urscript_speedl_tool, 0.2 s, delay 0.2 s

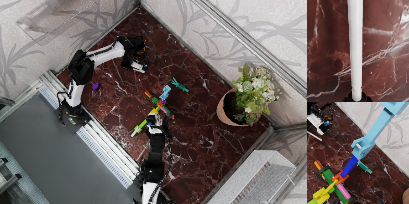R 35 888 121, 16 41 90, 93 -36 0, 36. L -140 1132 461, -3 100 -5, -35 -6 -93, 15. Camera 1166, 0 98 21, 100 0 0

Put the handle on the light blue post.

speedl(in_tool([0.000, 0.000, 0.000, 0.00, 0.00, 0.00]), a=5) # right
rq_move(157) # right
speedl(in_tool([0.030, 0.055, 0.019, 0.02, -0.02, -0.64]), a=5) # left
rq_move(255) # left
